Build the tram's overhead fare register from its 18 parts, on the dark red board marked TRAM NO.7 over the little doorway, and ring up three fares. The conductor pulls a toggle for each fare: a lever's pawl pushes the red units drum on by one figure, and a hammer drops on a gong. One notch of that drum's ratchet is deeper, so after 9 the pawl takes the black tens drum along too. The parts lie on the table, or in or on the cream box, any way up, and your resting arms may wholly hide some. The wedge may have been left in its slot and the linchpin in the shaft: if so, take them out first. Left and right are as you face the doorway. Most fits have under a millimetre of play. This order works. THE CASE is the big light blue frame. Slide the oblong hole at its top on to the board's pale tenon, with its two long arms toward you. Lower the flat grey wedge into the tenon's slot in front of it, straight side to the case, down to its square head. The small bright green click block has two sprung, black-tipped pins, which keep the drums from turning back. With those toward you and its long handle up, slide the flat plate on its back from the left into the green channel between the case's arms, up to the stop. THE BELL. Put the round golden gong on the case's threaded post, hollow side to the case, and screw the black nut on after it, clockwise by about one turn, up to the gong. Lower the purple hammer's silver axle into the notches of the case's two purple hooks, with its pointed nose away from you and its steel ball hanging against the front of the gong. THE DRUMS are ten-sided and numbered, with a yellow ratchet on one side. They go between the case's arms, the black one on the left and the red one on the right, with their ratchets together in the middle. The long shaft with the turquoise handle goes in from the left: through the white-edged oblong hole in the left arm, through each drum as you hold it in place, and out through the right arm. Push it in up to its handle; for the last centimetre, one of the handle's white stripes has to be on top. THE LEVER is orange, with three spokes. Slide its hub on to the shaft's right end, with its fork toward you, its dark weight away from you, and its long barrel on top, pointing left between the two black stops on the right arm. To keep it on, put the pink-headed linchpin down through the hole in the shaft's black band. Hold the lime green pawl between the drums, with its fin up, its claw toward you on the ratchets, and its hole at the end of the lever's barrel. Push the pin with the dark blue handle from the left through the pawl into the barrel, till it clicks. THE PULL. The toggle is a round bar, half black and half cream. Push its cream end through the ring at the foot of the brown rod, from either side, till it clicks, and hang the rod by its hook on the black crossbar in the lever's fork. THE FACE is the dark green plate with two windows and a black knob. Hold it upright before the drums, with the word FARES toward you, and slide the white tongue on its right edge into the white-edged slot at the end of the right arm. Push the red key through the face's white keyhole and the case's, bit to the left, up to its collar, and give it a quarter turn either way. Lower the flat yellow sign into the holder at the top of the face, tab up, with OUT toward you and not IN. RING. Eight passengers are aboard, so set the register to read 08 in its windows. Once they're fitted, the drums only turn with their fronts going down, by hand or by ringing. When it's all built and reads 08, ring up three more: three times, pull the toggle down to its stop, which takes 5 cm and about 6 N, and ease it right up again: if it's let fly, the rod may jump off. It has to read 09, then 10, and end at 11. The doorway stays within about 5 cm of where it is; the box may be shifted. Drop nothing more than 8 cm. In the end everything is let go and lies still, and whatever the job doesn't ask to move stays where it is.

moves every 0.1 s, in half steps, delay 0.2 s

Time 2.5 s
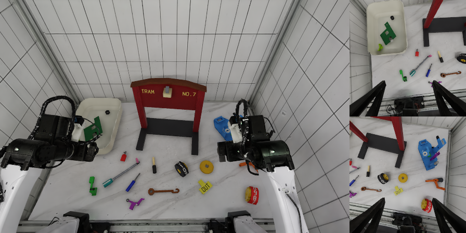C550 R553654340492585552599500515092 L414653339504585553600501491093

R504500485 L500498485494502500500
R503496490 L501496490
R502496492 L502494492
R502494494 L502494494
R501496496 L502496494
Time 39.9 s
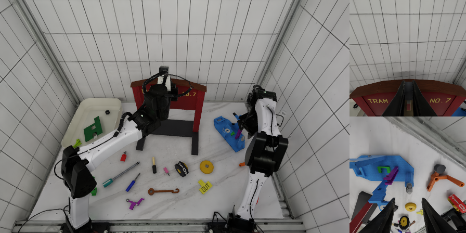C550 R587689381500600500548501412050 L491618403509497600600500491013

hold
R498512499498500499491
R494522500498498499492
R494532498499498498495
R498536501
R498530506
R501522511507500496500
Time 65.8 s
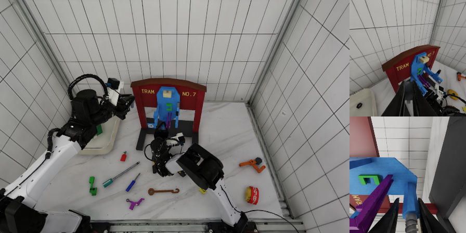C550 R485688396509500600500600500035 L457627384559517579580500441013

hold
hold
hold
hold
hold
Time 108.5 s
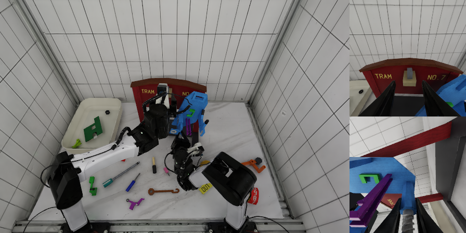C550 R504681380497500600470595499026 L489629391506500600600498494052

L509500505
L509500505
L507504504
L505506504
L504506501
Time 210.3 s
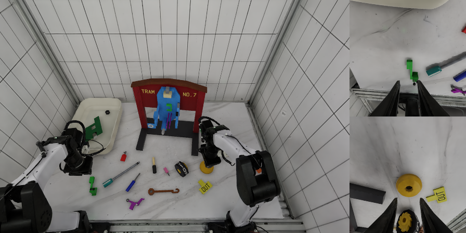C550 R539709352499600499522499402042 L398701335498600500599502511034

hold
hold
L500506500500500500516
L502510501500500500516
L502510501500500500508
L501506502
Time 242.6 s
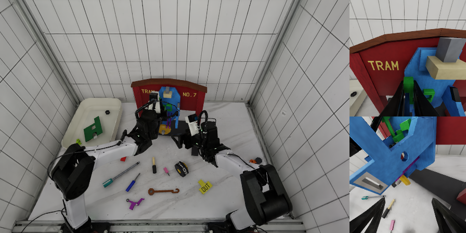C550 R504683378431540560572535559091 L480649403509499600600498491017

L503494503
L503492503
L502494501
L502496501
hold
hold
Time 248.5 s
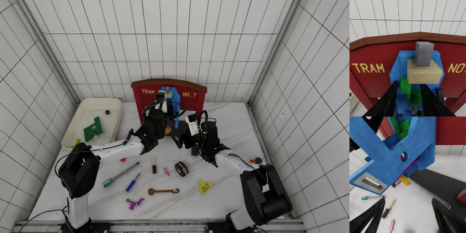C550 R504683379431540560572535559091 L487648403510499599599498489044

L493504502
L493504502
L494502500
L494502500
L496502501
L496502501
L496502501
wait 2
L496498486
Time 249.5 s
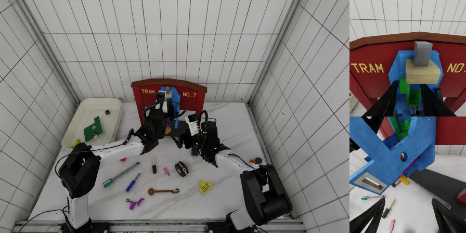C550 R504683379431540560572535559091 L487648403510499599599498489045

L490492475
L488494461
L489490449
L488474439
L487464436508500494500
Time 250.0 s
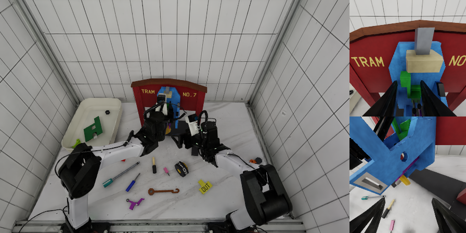C550 R504683379431540560572535559091 L487652402510501600600500490045

L481458433508498494500
L478456430508498494500
L467436433506498493500
L456418436506498493500
L433398442505496495500
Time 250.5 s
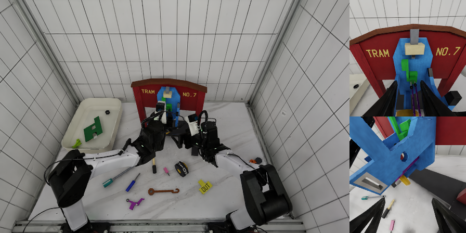C550 R504683379431540560572535559091 L486651389511502599599500489045

L417394442500496500500
L399406445495496505500
L388424446489494509500
L388456463484492512500
L395482475480492513500
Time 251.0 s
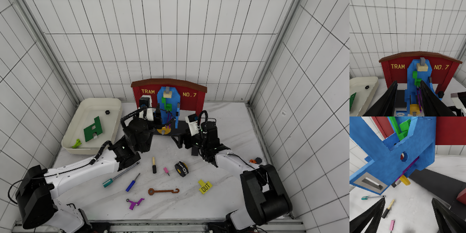C550 R504683379431540560572535559091 L474630378509498600600496491045

L405498482477494514500
L439504487482498512500
L438504491481498507500
L432506500480496505500
L413508505476492504500
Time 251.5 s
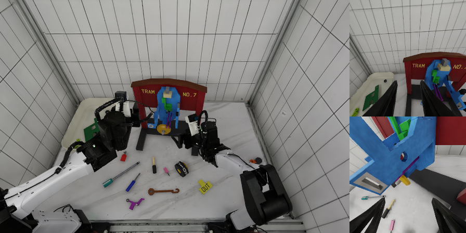C550 R504683379431540560572535559091 L455625375500507600600502500045

L437500497483496501500
L443508503482496499500
L444520514478496498500
L432528527474490497500
L437538539470490496500
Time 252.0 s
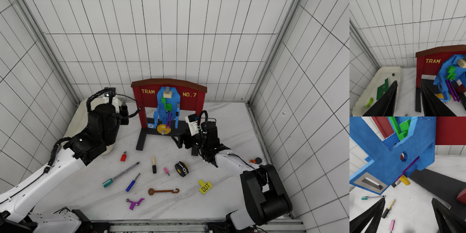C550 R504683379431540560572535559091 L441629378493521598600507506045

L450552544468492495500
L454556545469492493500
L472540527477496494500
L473536530479494492500
L469534535482494491500
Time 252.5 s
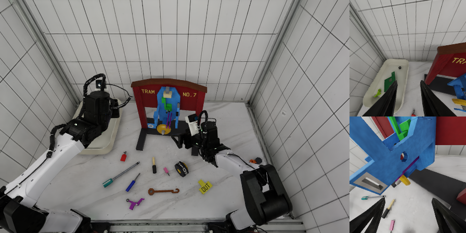C550 R504683379431540560572535559091 L428637387482538591598508516045

L459538551480488490500
L469534535484492491500
L474536534484494491500
L473538536486494490500
L463540550485490487500
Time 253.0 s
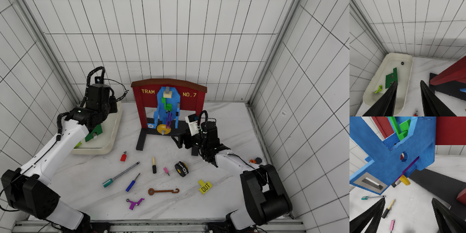C550 R504683379431540560572535559091 L422645396477550584597507522045

L473534536488492490500
L476538535488492490500
L476540535488492490500
L466544549489490489500
L471538536490492491500
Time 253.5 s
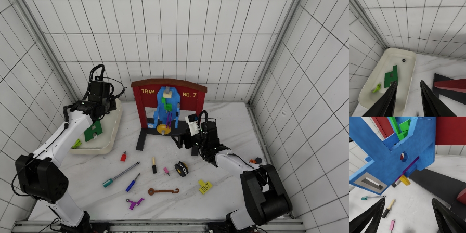C550 R504683379431540560572535559091 L416654405474558577596506528045

L474544532488492490500
L476544535490492491500
L470548548491490489500
L472542532492492492500
L473550530490492491500
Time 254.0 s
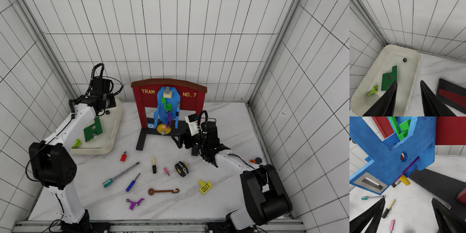C550 R504683379431540560572535559091 L411662413472564571594504533045

L475550530490492491500
L472554542491492489500
L475546530492494492500
L475556524490494491500
L477556525492492492500
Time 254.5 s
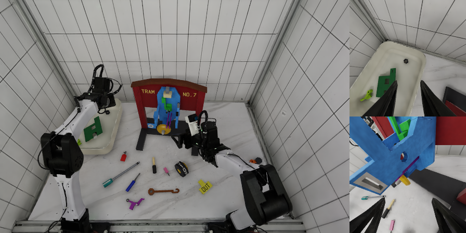C550 R504683379431540560572535559091 L405674423470570565592503539045

L473562536492492492500
L478550525494494492500
L477556523491494493500
L477558523492492492500
L481546524496494493500
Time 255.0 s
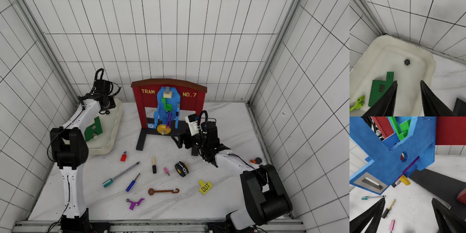C550 R504683379431540560572535559091 L400687428469575559590503543045

L481556517493494494500
L482554512493494494500
L486542515497496495500
L488536513
L488530513
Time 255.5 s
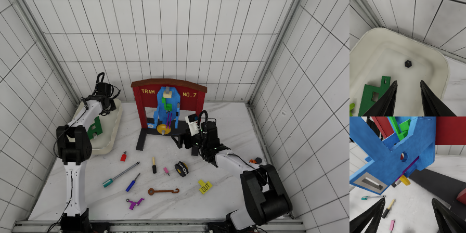C550 R504683379431540560572535559091 L398696432469577556589502546045

L490524514
L490520514
L490518512
L491520510
L491522510
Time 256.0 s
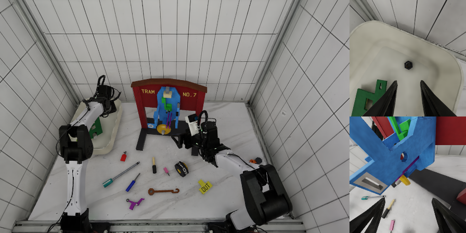C550 R504683379431540560572535559091 L396703434469578554588502547045

L492524508
L492524508
L492518506
L493512504
L493508502
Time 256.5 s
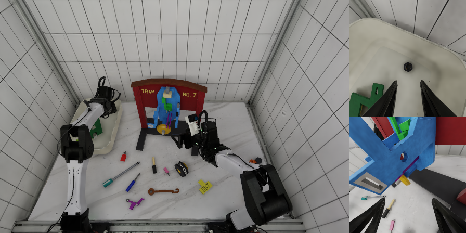C550 R504683379431540560572535559091 L396706435469578555588502547045

L493506502
L493508502
L494508500
L496508501
L498506499
L501506498
L501506498
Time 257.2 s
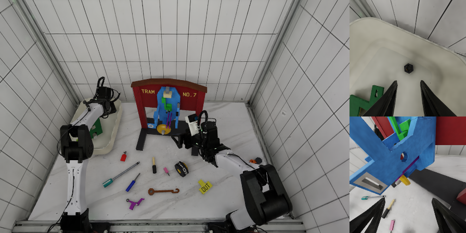C550 R504683379431540560572535559091 L395706436469578555588501548045

L501504498
L501504498
L501504498
L501504498
L501504498
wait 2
L499508502498500499493
L496514505498502499493
L495518509498502499495
L494512513
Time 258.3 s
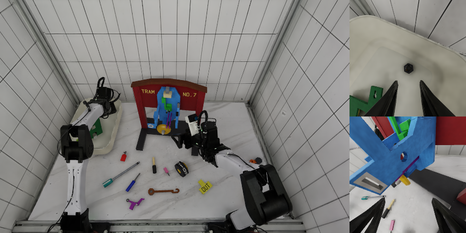C550 R504683379431540560572535559091 L395708436470578555588501547041

L493502519
L492492521506504502500
L491490525508504502500
L491492525506504502500
L492496527506502500500
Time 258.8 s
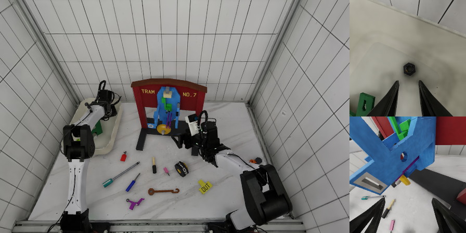C550 R504683379431540560572535559091 L394714436471580552588502547038

L493498525506502500500
L495492517
L495488517
L494486521506500502500
L494490521
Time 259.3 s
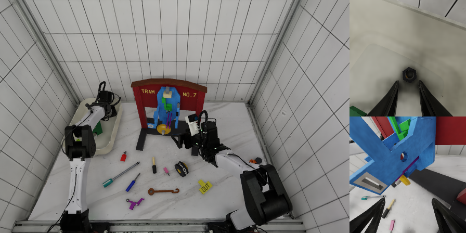C550 R504683379431540560572535559091 L393717439471580553589502546038

L493492517
L493494510
L492496508
L492500506
L493498502
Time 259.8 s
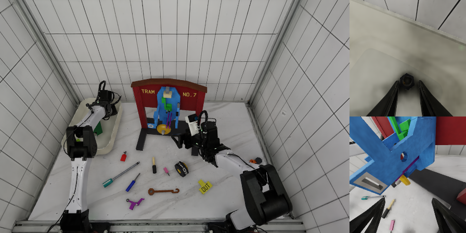C550 R504683379431540560572535559091 L393718442471578555589501546038

L494498500
L496500499
L496498499
L496500499
L496498499
L496500499
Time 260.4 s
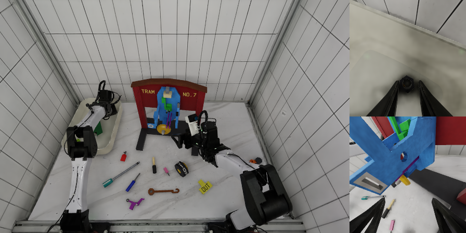C550 R504683379431540560572535559091 L392718443471578555589500546038

L497500497
hold
hold
hold
L499500498500500500461
L499500498500500500461
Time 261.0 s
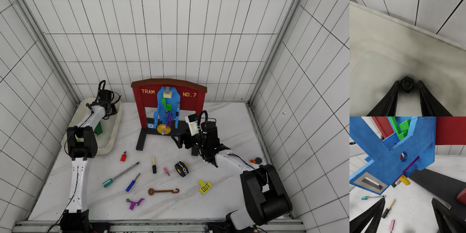C550 R504683379431540560572535559091 L392717443471578555589501546038

L499500498500500500475
L499500498500500500475
L499500498500500500475
hold
hold
L501500496
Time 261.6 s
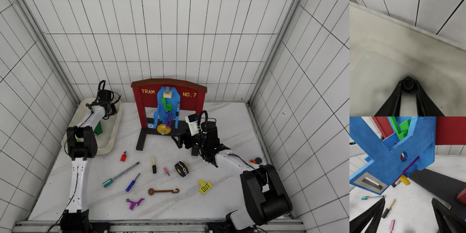C550 R504683379431540560572535559091 L392717443471578555589501546025

L501500496
L501500496
L501500496
L501500496
L501500496
L501500496
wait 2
L506486493
L511472489
L515462483
L516450486
L517438490506500500490
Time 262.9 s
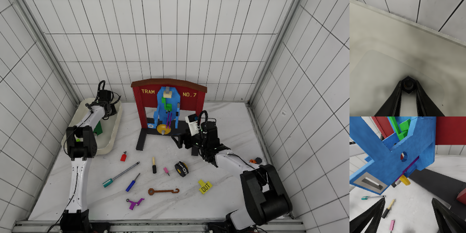C550 R504683379431540560572535559091 L392717442471578555589501546025

L518426497511500499490
L518412501515500500490
L521398508519500499490
L524384505521500500490
L525378499521500500490
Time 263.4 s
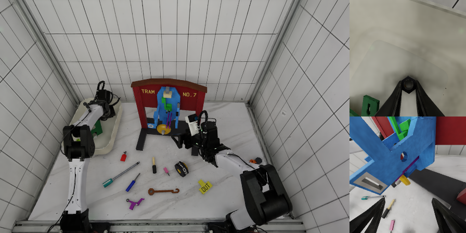C550 R504683379431540560572535559091 L392715434471583547589505546025

L517372476521496500490
L505368458521490500490
L499378446519488499490
L496386447523486500490
L496402447520486502490
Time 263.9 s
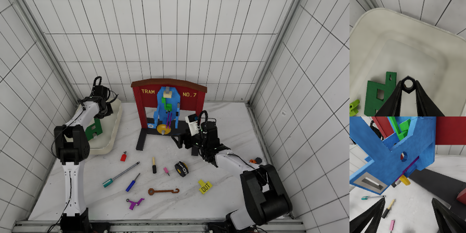C550 R504683379431540560572535559091 L393701425471584547589505546025

L499426473520488502490
L503430476522488502490
L504434464520488502490
L505432445520486502490
L506426472524488503490
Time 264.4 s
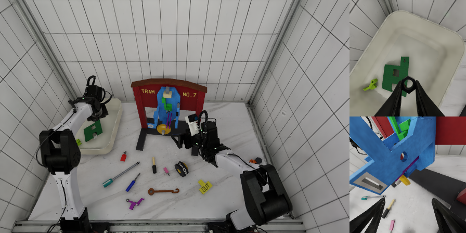C550 R504683379431540560572535559091 L392692412468584545586506550025

L508426473526488503490
L508436465524488503490
L508448442518488501490
L507446469522488502490
L507446469522488502490
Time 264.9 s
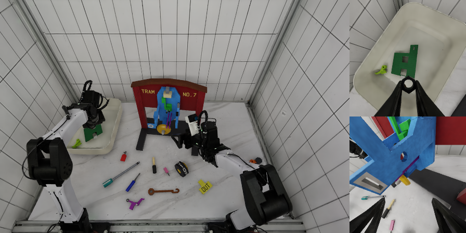C550 R504683379431540560572535559091 L392687397466584543583506555025

L507454460522488502490
L508464442518486501490
L506458464522488502490
L505460468522486502490
L505470460522486504490
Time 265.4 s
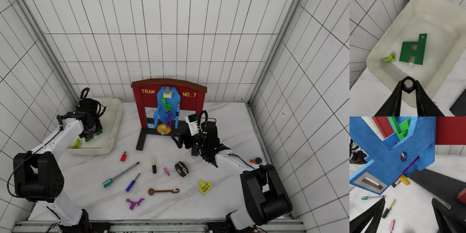C550 R504683379431540560572535559091 L393685383463583541580506559025

L508480442520484503490
L506472464520488503490
L503472468522486504490
L500482463522484504490
L503496443520484503490
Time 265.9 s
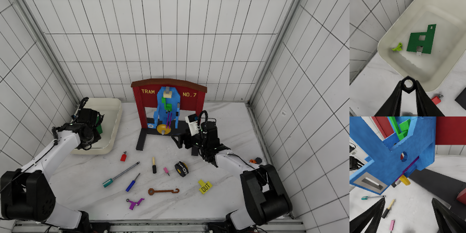C550 R504683379431540560572535559091 L394685370461583540577507563025

L502500442522482504490
L500502446524482505490
L498504456524482505490
L496516463523480506490
L493524471525480507490
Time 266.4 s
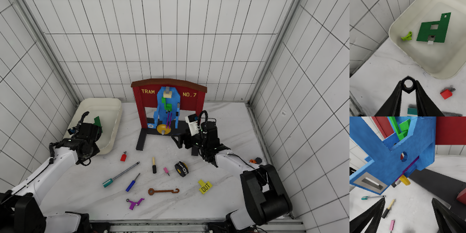C550 R504683379431540560572535559091 L395690353456581538573508568025

L492532475527480508490
L486540492529478506490
L483542510533478507490
L483542522533480507490
L489518532532486505490
